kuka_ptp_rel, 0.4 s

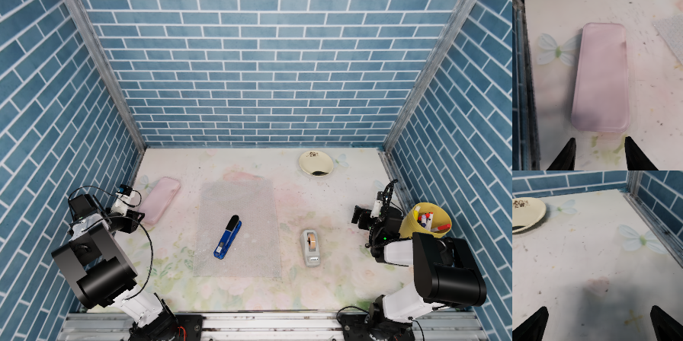R joints -10 89 20 42 2 1, 366 -374 59, 86 -19 -47, -21 -98 0, 93. L joints 41 94 54 -22 37 47, 338 467 84, 67 -20 -71, -27 -96 1, 46. Camera -131 50 887, 64 0 -77, 0 -100 0

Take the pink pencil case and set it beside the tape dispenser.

L: PTP_REL {A1 1.40, A2 3.07, A3 -1.31, A4 1.64, A5 1.43, A6 4.48}
L: GRIP(93.4)
